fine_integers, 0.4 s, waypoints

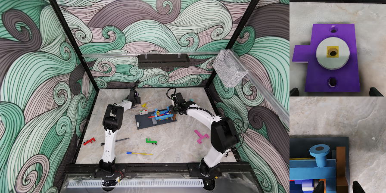R 403 -152 109, 49 9 -87, 20 -98 1, 37. L 576 184 23, 70 4 -71, 5 -100 0, 92. Camera -114 61 905, 64 1 -77, -1 -100 -2
40279,-15221,10924,-29781,-2957,-7932,3694,57647,18366,2315,-28865,-698,-11873,9200

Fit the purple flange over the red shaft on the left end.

40279,-15221,10923,-29783,-2980,-7933,3832,58699,18667,1349,-28880,-621,-11958,9171
